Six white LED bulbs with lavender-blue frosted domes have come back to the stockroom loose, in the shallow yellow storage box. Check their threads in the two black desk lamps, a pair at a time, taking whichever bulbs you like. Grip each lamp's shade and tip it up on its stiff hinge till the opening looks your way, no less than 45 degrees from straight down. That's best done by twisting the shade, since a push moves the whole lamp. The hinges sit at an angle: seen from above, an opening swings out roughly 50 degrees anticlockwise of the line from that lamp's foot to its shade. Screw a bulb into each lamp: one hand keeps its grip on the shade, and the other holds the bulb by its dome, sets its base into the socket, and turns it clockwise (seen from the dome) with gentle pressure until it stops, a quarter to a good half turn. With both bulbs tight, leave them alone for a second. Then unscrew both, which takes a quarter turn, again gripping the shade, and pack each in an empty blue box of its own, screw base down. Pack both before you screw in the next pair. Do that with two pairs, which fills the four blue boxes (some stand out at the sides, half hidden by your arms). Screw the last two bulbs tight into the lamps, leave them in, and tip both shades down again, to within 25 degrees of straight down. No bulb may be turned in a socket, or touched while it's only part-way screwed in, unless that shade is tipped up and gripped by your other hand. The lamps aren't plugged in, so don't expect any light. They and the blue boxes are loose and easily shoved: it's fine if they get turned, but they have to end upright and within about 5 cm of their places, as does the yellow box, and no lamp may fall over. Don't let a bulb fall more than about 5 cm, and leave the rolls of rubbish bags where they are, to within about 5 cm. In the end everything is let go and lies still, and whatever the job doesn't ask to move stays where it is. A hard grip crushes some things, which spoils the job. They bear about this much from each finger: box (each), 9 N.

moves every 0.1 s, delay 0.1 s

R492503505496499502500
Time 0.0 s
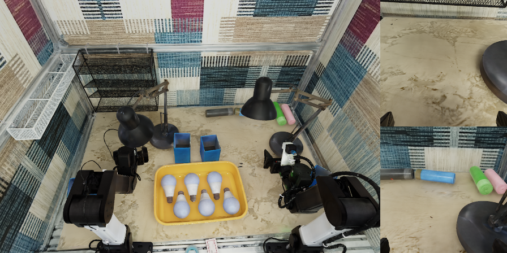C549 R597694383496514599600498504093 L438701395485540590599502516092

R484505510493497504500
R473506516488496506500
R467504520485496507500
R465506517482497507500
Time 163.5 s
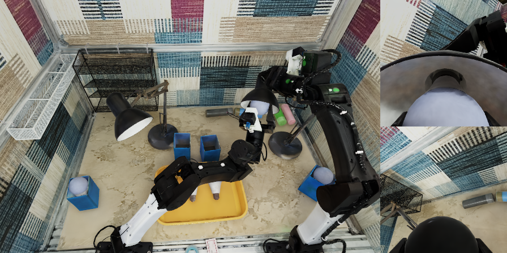C549 R570620407461542581582557510059 L564627386522448582588474460064

L499501507510485531490
L499501508510485531490
L499501508510485532490
L499501507510484532490
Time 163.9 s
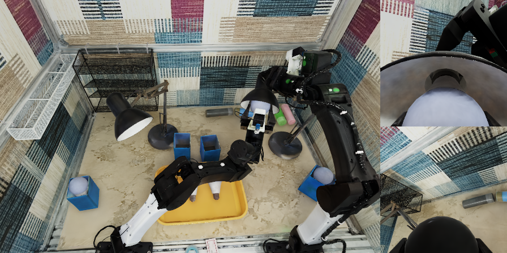C549 R570620407460542581582557510059 L564627386523447581596499472064

L498500507510484532490
L498500507509484531490
L498500507509485531490
L498500507509484532490
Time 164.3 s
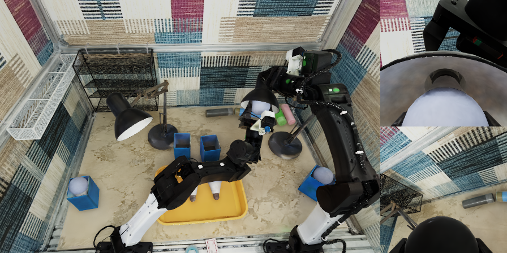C549 R570620407460542581582557510059 L565628386525446580596524487064

L498500507509484532490
L498499507509484533490
L497499507509483534490
L497499507509483535490
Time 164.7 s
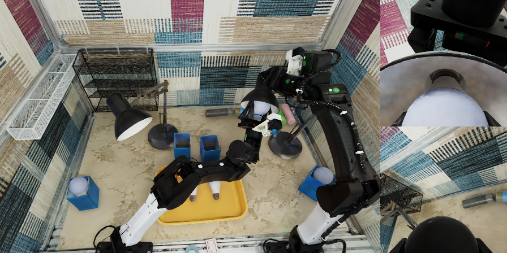C549 R570620407460543581582557510059 L565628386526445580591541498064

L497499507509480539490
L500500500500500500490
R501500502 L500500500500500500490
R501500503
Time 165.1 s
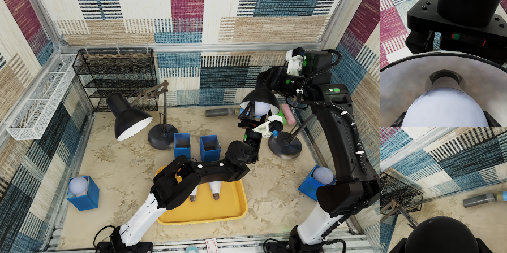C549 R569620407459543581582557511059 L565628386527444579590543500064

R500500502
L500501501500499502523
R500500501 L500500501500499502523
L500501501500499501516
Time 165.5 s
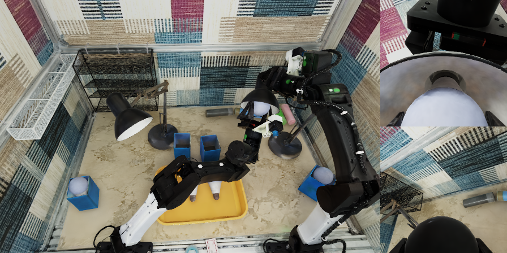C549 R569620407460543581582557511059 L565628386527444579590544500085

hold
L496508489
L492517477
L492518477
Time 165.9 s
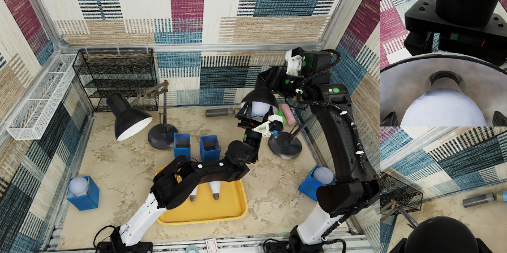C549 R569620407460543581582556511059 L565631385527445579589546501086

R502499501500501501522 L488517473494502498500
R502499500500501501522 L485513471489504495500
R501498500500500501517 L482513475483505493500
R500490502504499501500 L482507482479506489500
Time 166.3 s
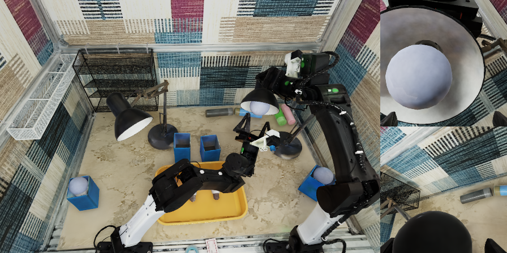C549 R570622406461546580582557507079 L564643378533454582586550494086

R506482492504499501500 L485508489476507490500
R513475483504499501500 L488515493473508492500
R515468471506499497500 L490524492471508494500
R514461461508498493500 L492531489470508496500
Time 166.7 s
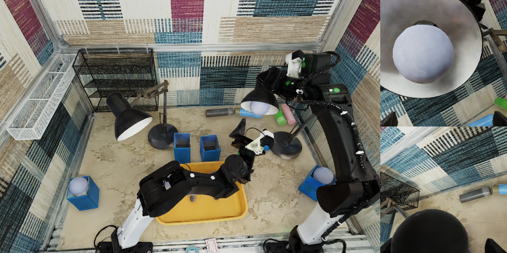C549 R571622404461547579582557506080 L561646376537472588588541477086

R504459455513497486500 L490535485470506496500
R497461455516497480500 L487537483470505497500
R493469455518496477500 L482538481470503496491
R490478457517495476500 L479537479470501496491
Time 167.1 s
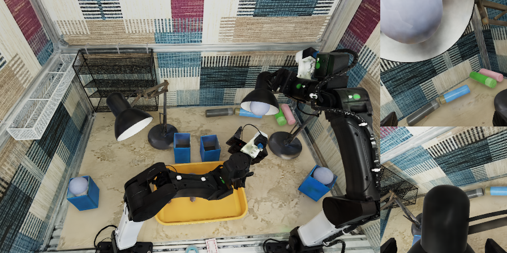C549 R571612390465544583588545514080 L559656373543497590586532460082

R497487473513498481500 L482527483477500496482
R496487476514497482500 L481525481478498496482
R493489474515496482500 L478527480478498496482
R491489475514495484500 L479524480481498497483
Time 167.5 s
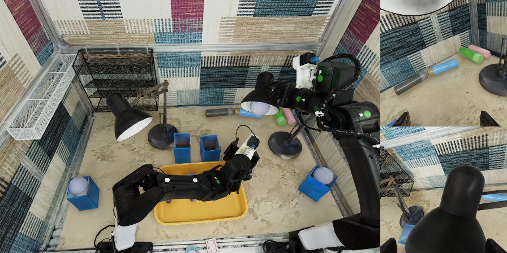C549 R567612379468544584594526522080 L555665369543517589587521454057

R489484472518493486500 L476523478480496496489
R488483471520492486500 L474523476479495496500
R489487477518493488500 L475520478482495496500
R486489479519492489510 L471522476481494497500
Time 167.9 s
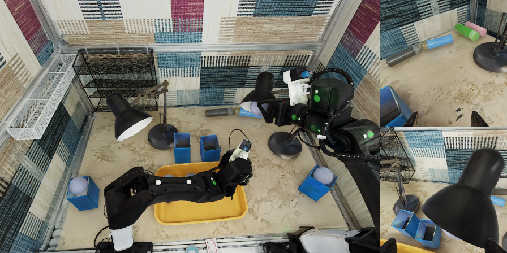C549 R562614368464541584593510535080 L549672364541534585588511453046

R484492482520491489510 L468525475479492497500
R485494486517492491505 L471521477482493498500
R484497493519493490500 L468521476482491498500
R482501498521493490500 L465523474482490499500
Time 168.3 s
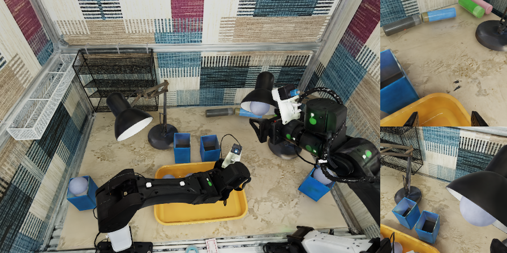C549 R557618361460536584590495544089 L543679358537549579590501457046

R482503500519494491500 L468520476484490499500
R485502506519496491500 L465520474484489500500
R487498511522499493500 L462521474483487501500
R490496511521499494500 L464518476485488501500
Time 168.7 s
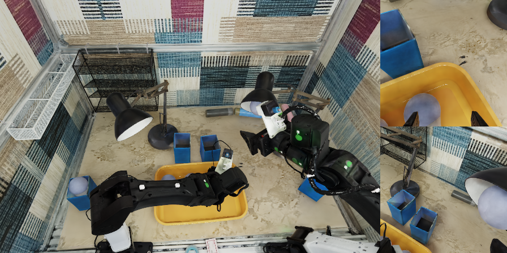C549 R551628361459534585584479550089 L535685352530562572594495466046

R491498512521500494500 L461518475485487502500
R492496513523501494500 L458519473485485503500
R493494511521501496500 L461517474487486503500
R494496509521502495500 L458517473487485504500
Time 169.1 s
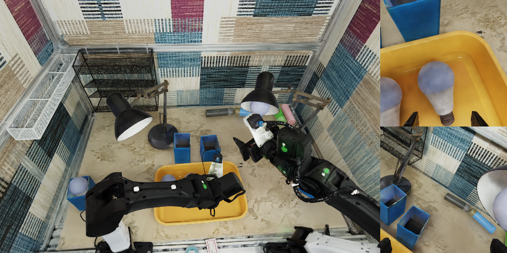C549 R547638364461529587580463548089 L526691346520574564597493478046

R496495508523502496500 L455517473487484505500
R497494506521502497500 L457514476489485506500
R498498504521502496500 L458513478491485506500
R499494503521503497500 L461511480493486506500
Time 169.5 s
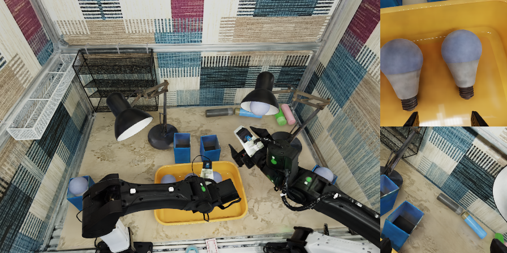C549 R546646365464522591575449542089 L517696339509582556599494492046

R499495501521502497500 L463510482494488506500
R501487501517502500500 L471506487496491505500
R502482501516502502500 L476505491498493504500
R502481500515502503500 L479504493499494503500
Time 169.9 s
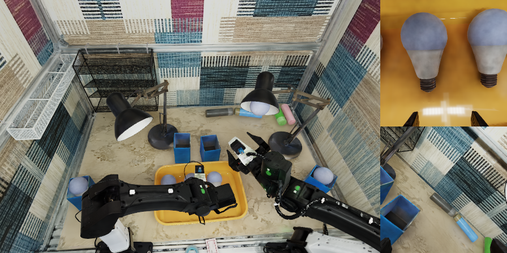C549 R545652365466515593571440536089 L511699336501586551600498501046

R501487498513502502500 L480504494500495504500
R501489498512501501500 L481503494500496504500
R502486498511501502500 L483503495500497503500
R502483500510501503500 L484502496501498503500
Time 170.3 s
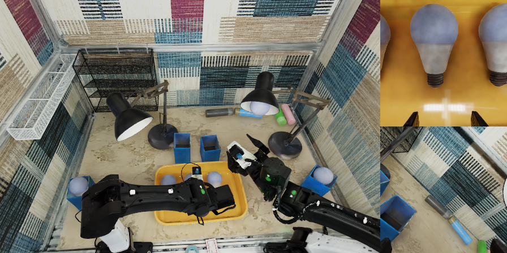C549 R545654364467511594569435531089 L509700334498587549600499505046

R501484499509501503500 L485501497501498503500
R501486498509501503500 L487499498502498503500
R501490498508501502500 L488498498502499502500
R502490498507500502500 L488498498502499502500
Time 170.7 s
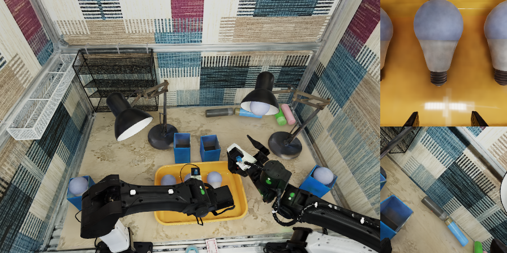C549 R546655364468508594569433529089 L508701334497588548600500506046

R501486500507500503500 L489498498502499502500
R501484500507500503500 L490498499502499502500
R501483500506500504500 L493499501502500502500
R500485500506500504500 L495500502
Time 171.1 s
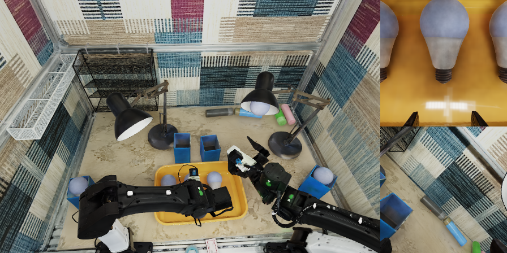C549 R546656363468507595568432527089 L506700333496588548600501506046

R500485500505500504500 L498499502
R500487500504500503500 L500499502
R501491500503500502500 L501499501
R501494500 L501499501
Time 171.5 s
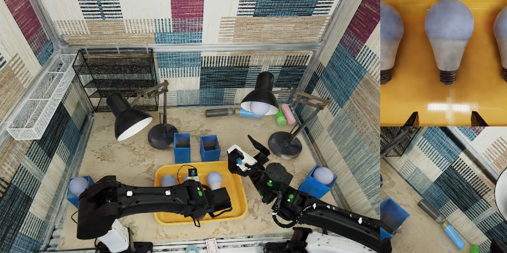C549 R546653363468503595570433525089 L505700333495587549600502506046

R500496500
R500498500
hold
hold
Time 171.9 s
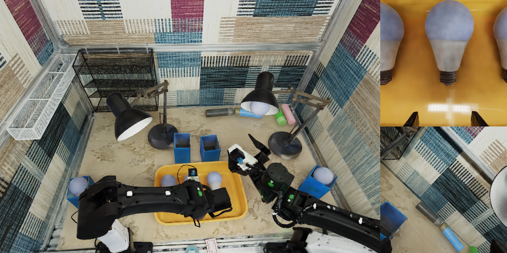C549 R546652363468501595570433524089 L505700334495587550600502506046

hold
L502512503500501499500
L503524505500503498500
L502532512
L503530518
L507523520
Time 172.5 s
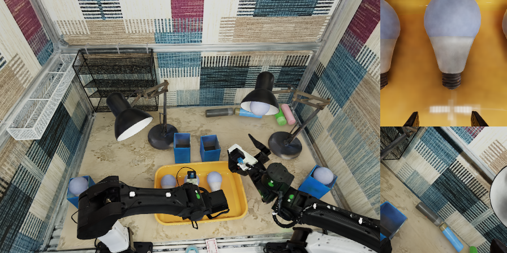C549 R546652363468501595570433524089 L504707336496586550600502505046

L509521515
L508521510
L506520508
L504519506
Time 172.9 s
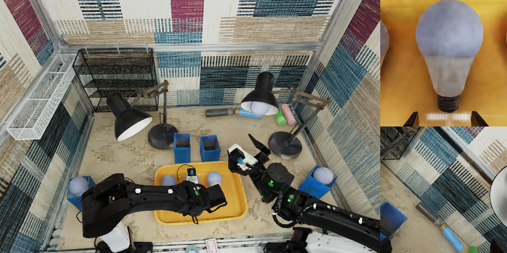C549 R546652363468501595570433524089 L505711340498586552600500504046

L504518505
L503517504
L502518504
L502518504
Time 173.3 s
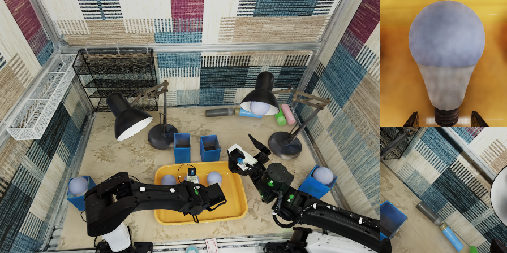C549 R546652363468501595570433524089 L505714342498585552600500504046

L502516502
L502513500
L502511499
L501510498497500500500
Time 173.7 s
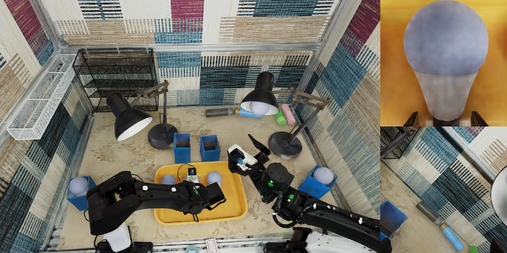C549 R546652363468501595570433524089 L506715343499585552600499504046

L500510498497500501500
L500510498497500501468
L500509499497500501468
L500506499498500500484
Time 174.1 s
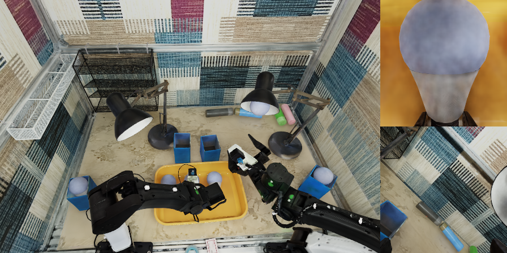C549 R546652363468501595570433524089 L506716343498586551600500504024

L500505499498500500491
L500505499498500500491
L499505498498500500491
L499505498
L499505498
L499505498
L499505498
L499505498
L498505498
R499502498500497497500 L498491498
R498505497499494494500 L498477497
R496511493499489489500 L501464498499504500490
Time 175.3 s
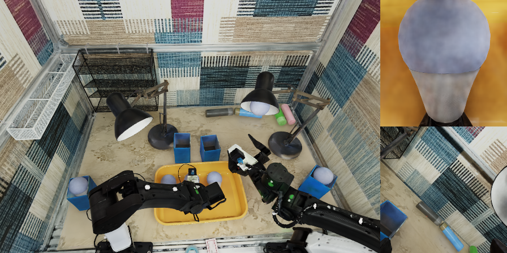C549 R546652363467502594569433526089 L506716343498586550600500504024

R493516491498484485500 L504452499501507499490
R491523487497480482500 L509451504505514497490
R489529484496477480500 L511457505507519497490
R488534479496475480500 L511467506509523498490
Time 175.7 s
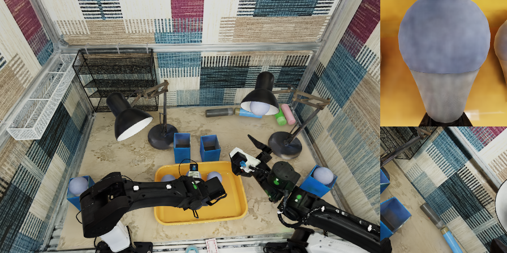C549 R546653361455506589557425534089 L507706343504586551600499493024

R487538476495474480500 L512472508510525498490
R488542473495473480500 L512477508511526498490
R489544470494473481500 L514478509512527498490
R491546467493472482500 L517478508513527498490
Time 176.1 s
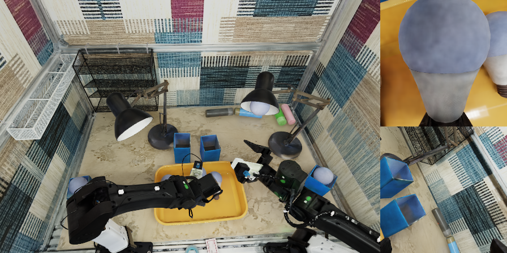C549 R544658356439515578537419545089 L509702344515583553595502470024

R492545463493471483500 L518478508514527497490
R493545460492470485500 L519478507515527497490
R494545458491470487500 L518479506515527497490
R494539466492477491500 L518478506512520496490
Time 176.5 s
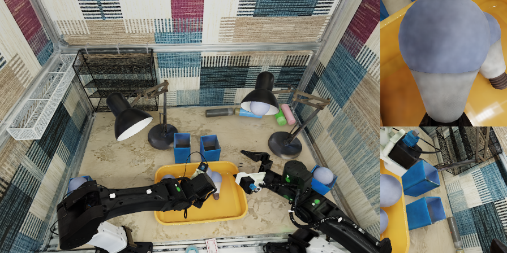C549 R543664348425525562516417553089 L511702344527579554584508446024

R495536467492479493500 L518477505513519496490
R496533469493481494500 L518477505514519496490
R498529475493484495500 L514478504512516495490
R499527478493487496500 L514477505514517495490
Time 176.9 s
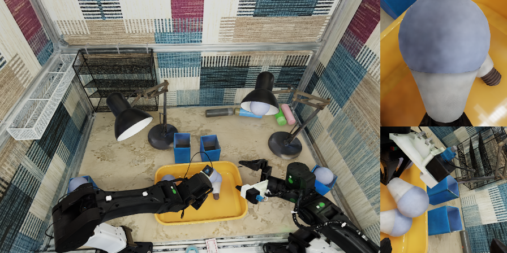C549 R543668341418529549504418557089 L513701343535576554572515433024

R499525479493488497500 L516475505515519495490
R498522482494490498500 L517474504518522496490
R499520487495493498500 L517473504519523496490
R499518490495495498500 L518471504521523495490
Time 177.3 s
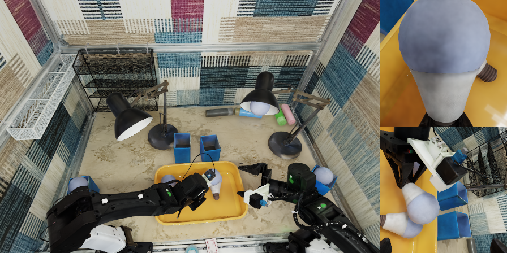C549 R542670337415531542499419558089 L514701343544572554558524422024

R499517492496496498500 L517470504522523495490
R499517493496497498500 L518469504523523495490
R500517494496497498500 L517467503524522495490
R500514495496498498500 L517466503524521495490
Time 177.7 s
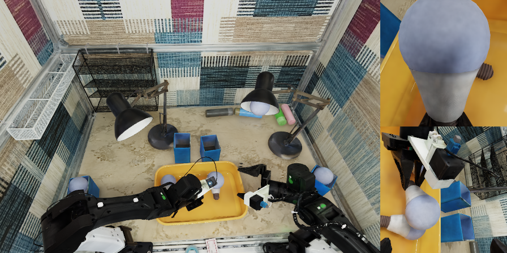C549 R542673336414532540498420560089 L515700342553565554539539416024

R500508497498498499500 L516466502524520495490
R500504498 L516466503522517494490
R500503499 L514467502519515494490
L513468502516511493490
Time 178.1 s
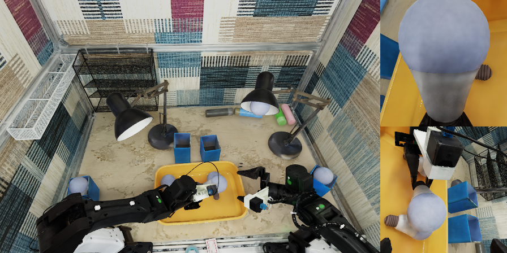C549 R542675335414534538496421561089 L516699342560559554522553418024

L512470502513508492490
L511472502510505491490
L510474502507504491490
L509475502506502491490
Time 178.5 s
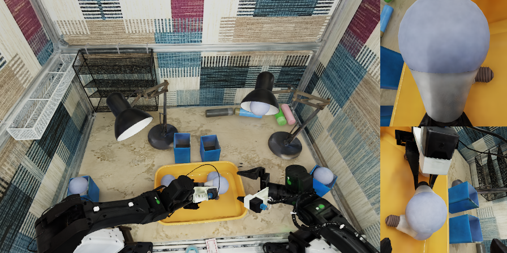C549 R542675335414534538496421561089 L517697341563555554516559421024

L509475502505502491490
L509475502505501491490
L508478502504501492490
L506485501503501495490
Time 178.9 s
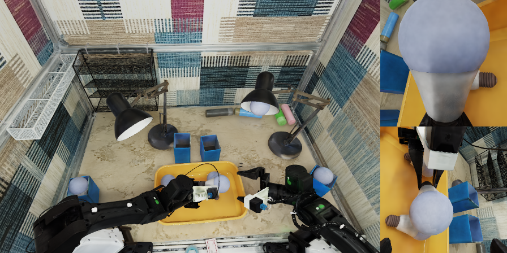C549 R542675335414534538496421561089 L518693342567550555519560423024

L504492501501500497490
L503495500
L502497501
L501497501
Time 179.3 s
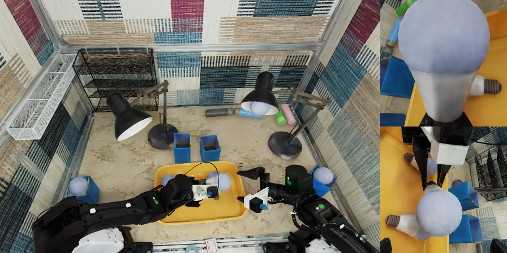C549 R542675335414534538496421561089 L519692342568548556520561423024

L501497501
L501497501
L501498501
hold
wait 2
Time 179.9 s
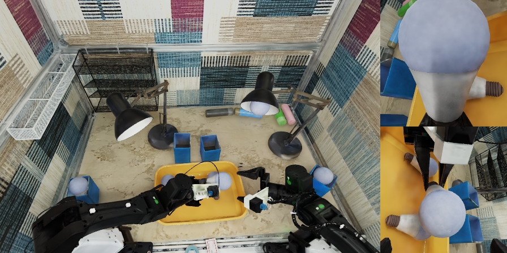C549 R542675335414534538496421561089 L519691343568547556520561423024

hold
R494501505496499498500
R489503510492498496500
R481504516489496494500
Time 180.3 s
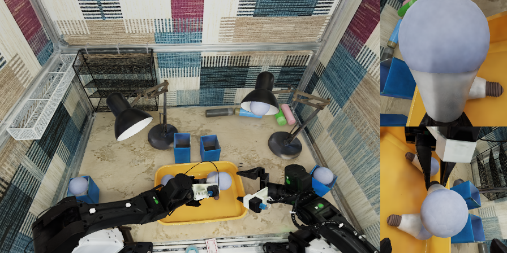C549 R541678337415538535493425566089 L519691343568547556521561423024

R477497517490495495500
R479493513494495497500
R482495509496496498500
R485495505498496498500
